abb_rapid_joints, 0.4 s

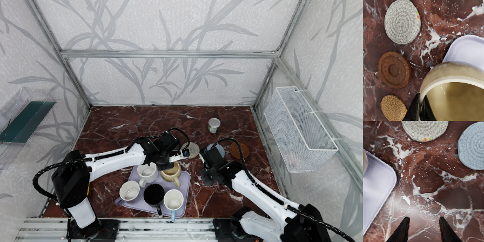R joints 33 62 37 -42 4 10, 206 -188 94, 36 15 -92, 37 -93 0, 40. L joints -51 102 74 -39 -8 31, 273 -6 108, 34 -22 -91, -93 -19 -30, 6. Camera -124 -62 877, 64 0 -77, 0 -100 0
T_ROB_R: MoveAbsJ [32.9,61.9,37.0,-42.1,4.3,9.6], vmax, fine, tool0;
T_ROB_R: g_MoveTo 40.4;
T_ROB_L: MoveAbsJ [-51.2,101.5,74.1,-39.0,-7.9,31.2], vmax, fine, tool0;
T_ROB_L: g_MoveTo 5.6;

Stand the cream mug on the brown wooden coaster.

T_ROB_R: g_MoveTo 39.7;
T_ROB_L: MoveAbsJ [-48.2,110.4,85.2,-43.3,-12.4,22.3], vmax, fine, tool0;
T_ROB_L: g_MoveTo 0.0;
